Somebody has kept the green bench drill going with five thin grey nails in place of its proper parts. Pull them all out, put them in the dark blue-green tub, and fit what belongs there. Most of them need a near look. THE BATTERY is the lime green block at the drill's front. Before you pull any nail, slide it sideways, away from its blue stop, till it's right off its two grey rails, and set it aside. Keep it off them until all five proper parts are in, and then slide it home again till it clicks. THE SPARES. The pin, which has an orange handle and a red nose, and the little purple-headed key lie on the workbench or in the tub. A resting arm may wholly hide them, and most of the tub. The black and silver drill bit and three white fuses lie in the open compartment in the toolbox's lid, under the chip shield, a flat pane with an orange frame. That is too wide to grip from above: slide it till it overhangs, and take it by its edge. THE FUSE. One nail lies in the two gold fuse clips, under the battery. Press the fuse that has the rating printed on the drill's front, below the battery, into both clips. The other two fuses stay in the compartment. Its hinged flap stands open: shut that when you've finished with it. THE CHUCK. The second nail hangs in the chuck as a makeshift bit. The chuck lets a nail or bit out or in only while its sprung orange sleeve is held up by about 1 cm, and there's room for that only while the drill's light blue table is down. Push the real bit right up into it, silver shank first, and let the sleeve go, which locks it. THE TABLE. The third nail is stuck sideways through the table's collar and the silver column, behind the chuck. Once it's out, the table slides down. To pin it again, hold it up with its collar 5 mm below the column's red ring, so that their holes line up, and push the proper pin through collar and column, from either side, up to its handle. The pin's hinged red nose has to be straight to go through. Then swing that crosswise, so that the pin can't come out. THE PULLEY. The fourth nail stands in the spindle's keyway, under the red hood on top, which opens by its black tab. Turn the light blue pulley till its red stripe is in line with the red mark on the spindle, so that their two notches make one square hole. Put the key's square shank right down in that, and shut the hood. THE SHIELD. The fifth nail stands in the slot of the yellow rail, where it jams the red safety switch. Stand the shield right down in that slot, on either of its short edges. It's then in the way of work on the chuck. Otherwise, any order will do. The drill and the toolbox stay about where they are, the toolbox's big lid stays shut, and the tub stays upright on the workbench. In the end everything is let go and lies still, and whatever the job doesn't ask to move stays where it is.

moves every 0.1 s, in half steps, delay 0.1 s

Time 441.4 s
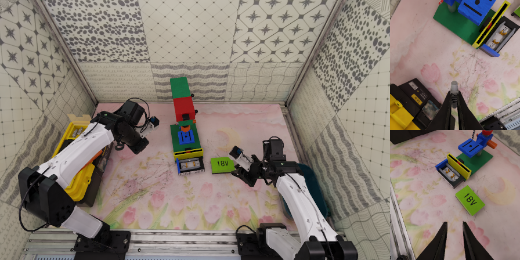C553 R542683338444574537555500584028 L452675361511595529567514427011

L564524470501526514490
L564532472499526516490
L564536476499526516490
L565530478501526514490
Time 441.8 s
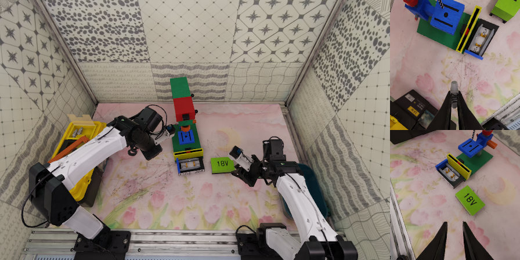C553 R542683338444574537555500584028 L466679356512596526554516417011

L567526485505526512490
L568524493505528512490
L568528497507530512490
L566532501505530512490
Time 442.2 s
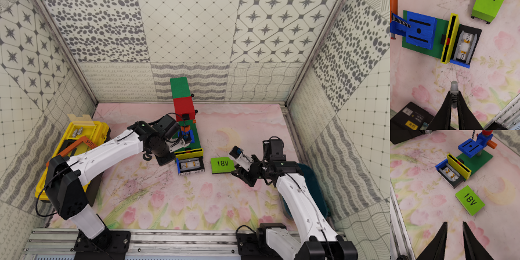C553 R542683338444574537555500584028 L479684354513596524540517410011

L566536501505532512490
L567536505505532512490
L561544510505530512490
L553550514505526510490
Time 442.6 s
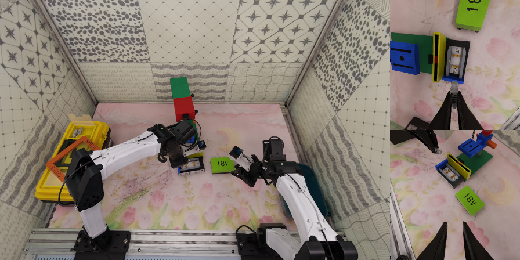C553 R542683338444574537555499584028 L491691354514596522525518405011

L531538514505518510490
L515538519505512508490
L505534522504508506490
L502534524504504504490
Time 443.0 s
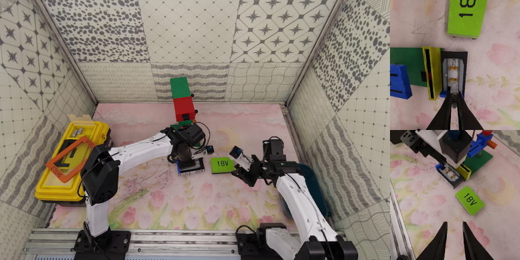C553 R542683338444574537555499584028 L496698356514597522519519404011

L497536520504504506490
L493534517504502506490
L487530515502502506490
L483532511501500508490
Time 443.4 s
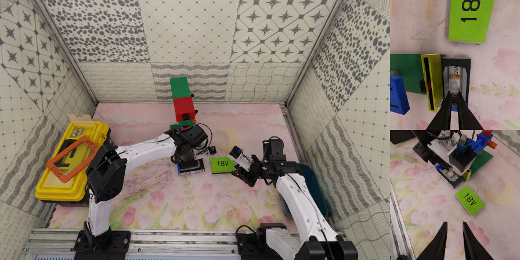C553 R542683338444574537555499584028 L499701359516596524517521404011

L478534505499500510490
L476536502499500510490
L474536500499500510490
L474536498499500510490
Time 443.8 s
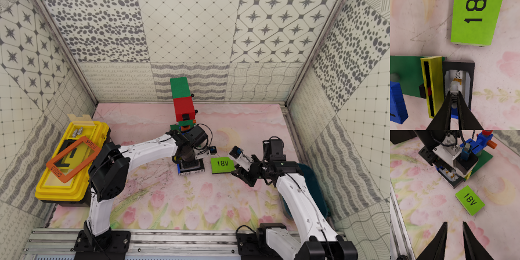C553 R542683338444574537555499584028 L500704360516596524518521404011

L474530500499500510490
L474524498499500510490
L474520498499500510490
L474518498499500510490
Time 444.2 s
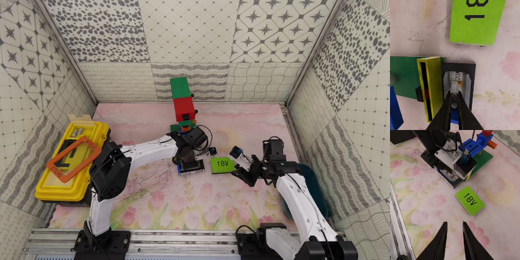C553 R542683338444574537555499584028 L500706360516596524518521404011

L472518498499500510490
L472518496499500510490
L476514496499500510490
L486506499500500506490
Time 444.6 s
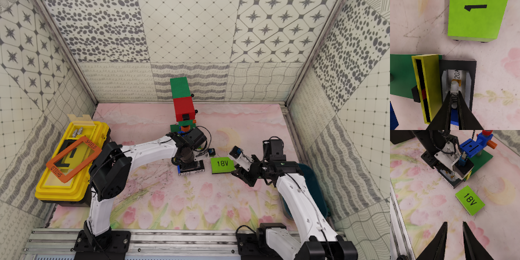C553 R542683338444574537555499584028 L498708360514596523517521404011

L492500499
L494500498
L496500498
hold
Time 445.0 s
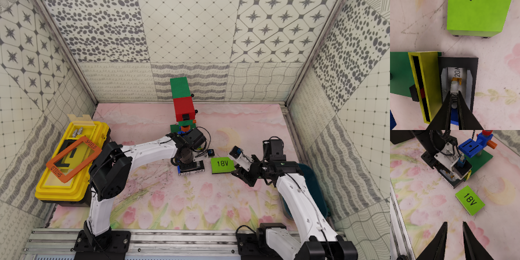C553 R542683338444574537555499584028 L497708360513596524517522404011

hold
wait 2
L500502500498500500490
L500508500
L500512500498500502490
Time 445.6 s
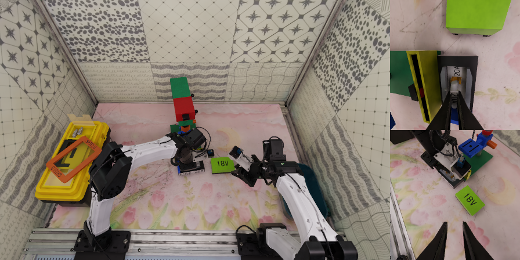C553 R542683339444574537555499584028 L496708360512597523517521404011

L502516500496500502490
L504522500
L504524500496502504490
L504522500
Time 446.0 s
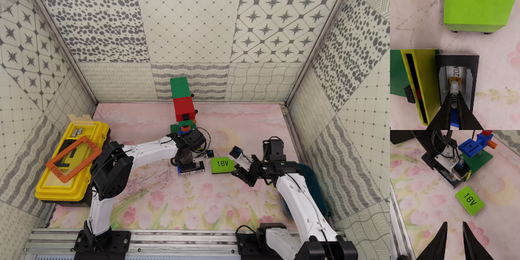C553 R542683339444574537555499584028 L496711360510597522516520403011

L506518502496500502490
L506514502
L506512502
L504508500
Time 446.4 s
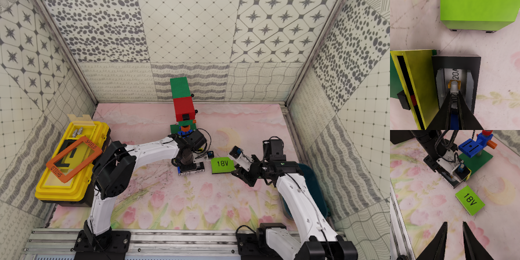C553 R542683339444574537555499584028 L496712360510597522516520403011

L502506498
L502506498
L502506498
L502506498
L502504498
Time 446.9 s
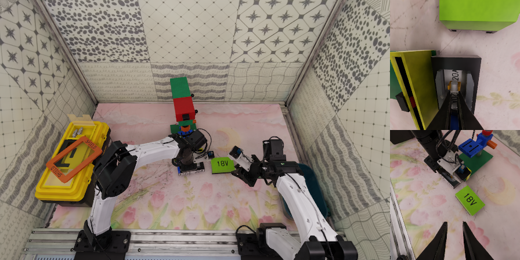C553 R542683339444574537555499584028 L496712360510597521516519403011

hold
hold
hold
hold
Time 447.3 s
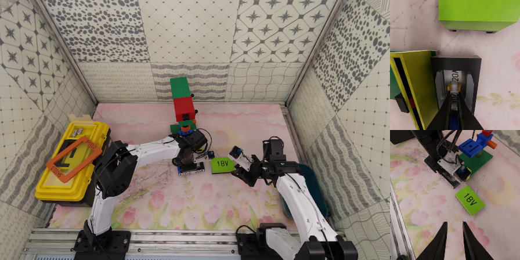C553 R542683339444574537555499584028 L496712360509597521516519403011

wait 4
L496512494496500502490
L489522489494500506490
L487526485493500509490
L483532483491500509490
L485530483491502509490
L485530485493502509490
L489520491494500506490
L494512496498500502490
L496506500500500502490
L500498502502500500490
L498500500500500500514
L498500500500500500511
L498500500500500500509
hold
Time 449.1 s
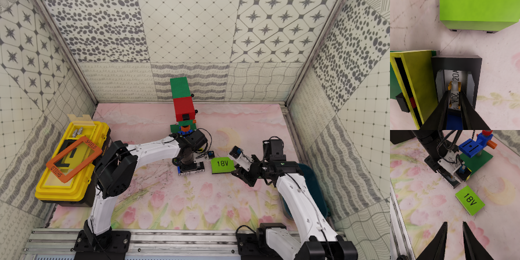C553 R542683339444574537555499584028 L496712360509597521516519403021

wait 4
L498482494
L497464488
L494436476
L496410466
L498410470
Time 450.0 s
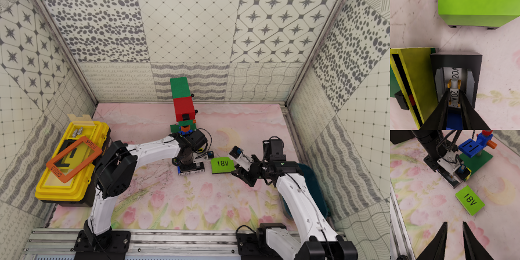C553 R542683339444574537555499584028 L494711359506598520516519403021

L494396464505498492500
L485390461507494487500
L484398469507492487500
L458414479509482485500
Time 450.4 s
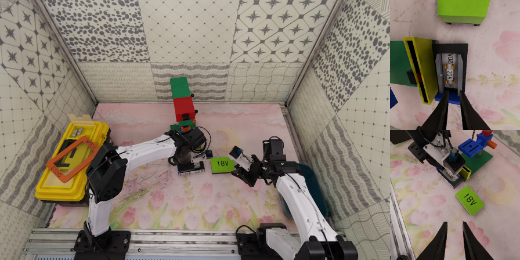C553 R542683339444574537555499584028 L492699354506598520518519403021

L439434488511474485500
L429448493511472485500
R470498500492502507500 L428442509515466479495
R440494502483504515500 L431436521518464477495
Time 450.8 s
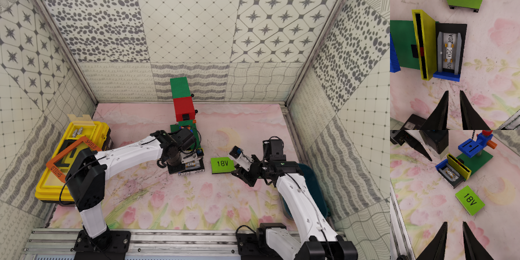C553 R542683339443574537555500583028 L481695350506598521530518406019

R424492503479504519500 L437438520518466477500
R418486510478510524500 L440436528521466479500
R417482512476514528500 L438436534521466479500
R423480513480514525500 L444440534519468479500
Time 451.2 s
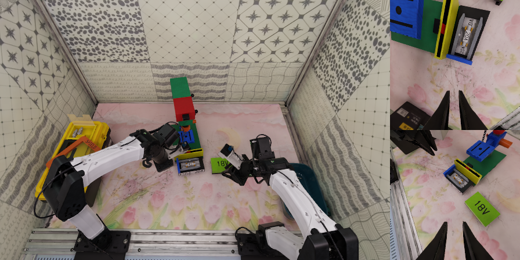C553 R529683338437572528554516583028 L469690352508596526547519414017

R419480514478516528500 L443438540521468479500
R415478516478516530500 L443438546521468479500
R419476514478514528500 L449440546519470481500
R417474518478514530500 L451438551519470481495
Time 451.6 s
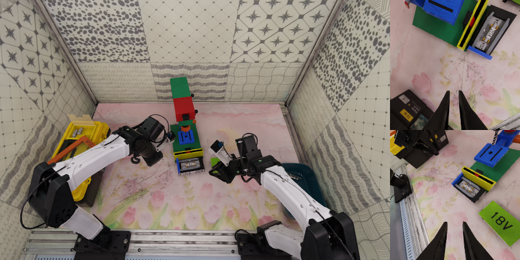C553 R517682338430568522556533577028 L458685359508594533563521425017

R413472518478514530500 L454434555521470481495
R415472516480514529500 L458426557523470478500
R413472514480514529500 L456418563525470478500
R411470516480514531500 L456414565524470476500
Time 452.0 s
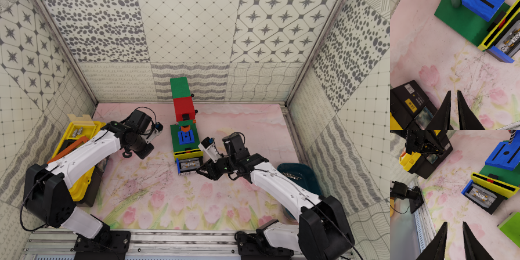C553 R505681339424562518555549568028 L448682365505593536575520437012

R413468518482512531500 L458416561525472478500
R411468518480512531500 L456422561523470478500
R407464520480514533500 L456428559521470479500
R411464518482512531500 L458432557519472481500
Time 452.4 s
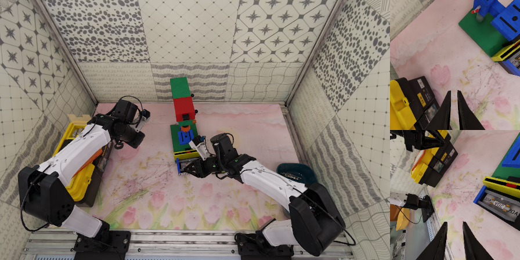C553 R492680339417555514552563558028 L439674374505590544586518452012

R409464518482512531500 L456436559519470483500
R409462518482514533500 L454438559517470483500
R413462516484512533500 L454440555517472483500
R411462516484514533500 L450438558517470483500
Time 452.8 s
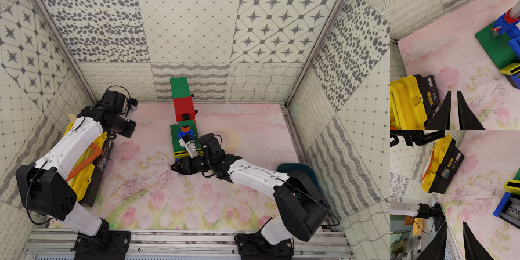C553 R479679340412546511545576547028 L430669383502587549594515468012

R409460522482516533500 L450438556519470483500
R413458522484516531500 L454438555517470483500
R413460522484516533500 L452438555519470483495
R411460522482518533500 L450436558519468483495
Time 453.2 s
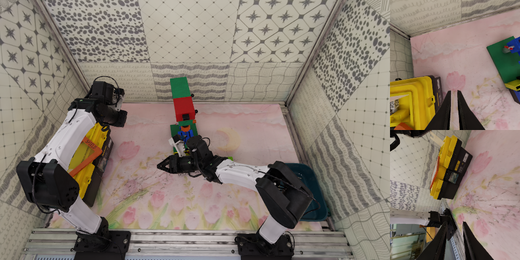C553 R466677341407536510537586535028 L421664391499585553598511485009

R415462522484516531500 L452438553517470485500
R413460520482518533505 L445440552517472485500
R411458522480518535505 L441442550517472485500
R419460520482518533500 L445448542515476487500
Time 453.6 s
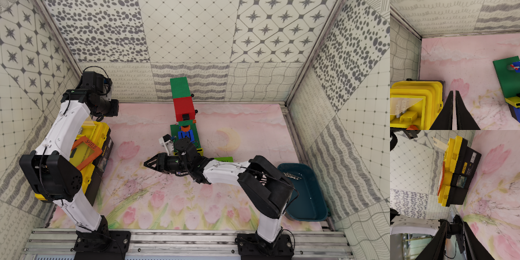C553 R452675342404526510528593522033 L412659399495582556600505501006

R417462520480518533500 L440460532513482489500
R415462518480518533500 L435472522511490491500
R421462517482518533500 L437476516512494493500
R425466515482516531500 L431480517512498497500
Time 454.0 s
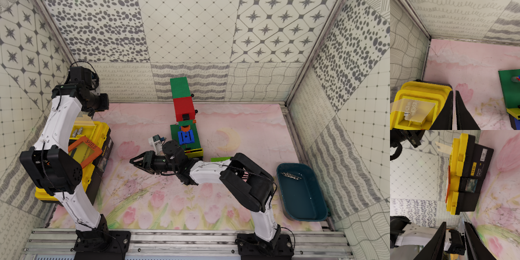C553 R439673343402515512517598510033 L400658403492582556599501513006

R429470517482516529500 L431480517512504499500
R435472518486516527500 L437478518514506501500
R443480518489514521500 L431478521514508503500
R453488515495512516500 L435478522516510503500
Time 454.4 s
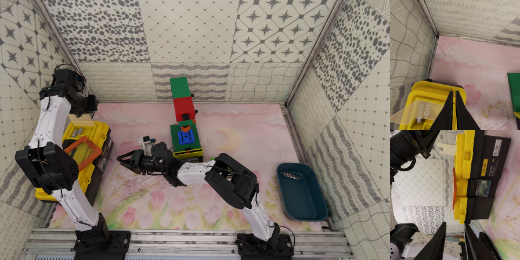C553 R428671344401507515507600500033 L388662402492584554599499515006

R459490517497510512500 L438474526518510503500
R473492514501510510500 L457470523518510505500
R469498510501508508500 L482462523518510505500
R465502510502508506500 L500456524518510505500
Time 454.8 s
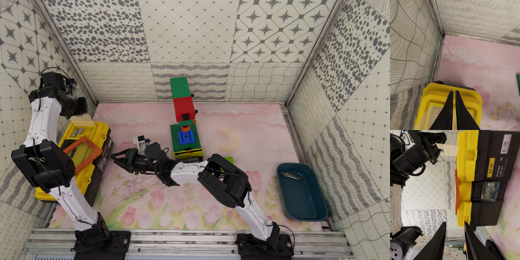C553 R423670346402504517504600498033 L379664402493584554599499515006

R461506509502506504500 L504456524516508505500
R472510506500506502500 L504458522516506505500
R478514505500506500500 L503462520516506505500
R480514507500506500500 L503464518514506503500
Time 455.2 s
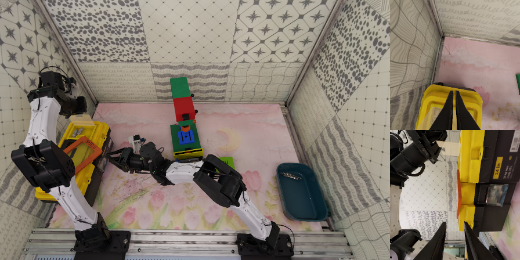C553 R419670347401502517502600499033 L379663403494583556599499513006

R478514507500506500500 L503466516514506503500
R476516506500506500500 L503470512510504503500
R476516504500506500500 L502480506508502501500
R476516504500506500500 L502486502
